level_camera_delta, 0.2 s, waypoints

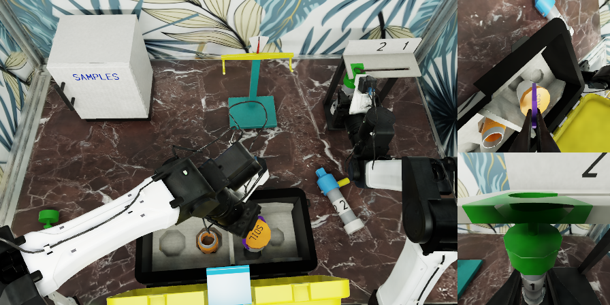R 299 724 536, -5 16 99, 100 0 5, 32. L 41 693 190, 46 88 -6, 75 -43 -51, 6. Camera 843, 0 89 45, 100 0 0

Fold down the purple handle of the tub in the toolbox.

R499482499504500500485 L497505502490502486494
